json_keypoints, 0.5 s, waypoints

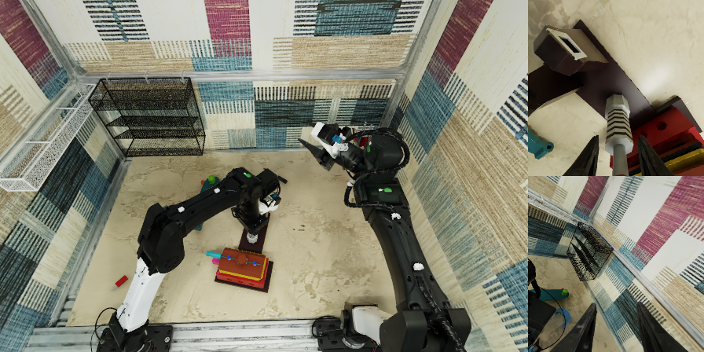R 363 -179 446, 67 74 4, 60 -57 56, 43. L 299 -23 98, -1 0 -100, -80 -60 1, 39. Camera -122 -65 881, 63 0 -77, -3 -100 -2
{"right": {"points": [282.9, -268.2, 441.1, 344.6, -161.3, 428.2, 382.3, -197.5, 463.9]}, "left": {"points": [300.2, -22.8, 217.6, 275.2, -40.9, 97.9, 322.7, -5.5, 97.3]}}

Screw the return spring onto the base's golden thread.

{"right": {"points": [282.3, -267.8, 441.9, 344.6, -161.3, 428.9, 382.0, -197.4, 464.2]}, "left": {"points": [302.7, -21.5, 217.5, 307.6, -51.1, 97.7, 293.2, 5.6, 97.4]}}
